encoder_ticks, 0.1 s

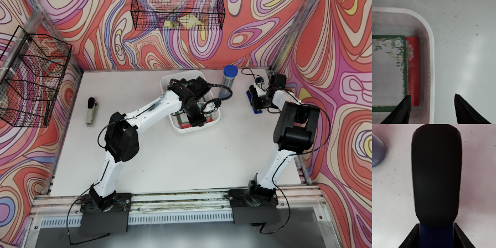R joints -16 112 75 -27 -12 -23, 447 -394 62, 47 9 -88, 17 -99 -1, 38. L joints -49 127 117 -61 9 26, 319 -94 131, 9 -35 -93, -97 -26 0, 51. Camera -128 -10 900, 49 -3 -87, -3 -100 1
1869,3325,2902,1737,1906,1789,38,1496,3497,3384,1352,2155,2340,51

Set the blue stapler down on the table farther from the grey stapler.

1868,3349,2874,1790,1904,1788,20,1494,3510,3336,1415,2154,2339,50
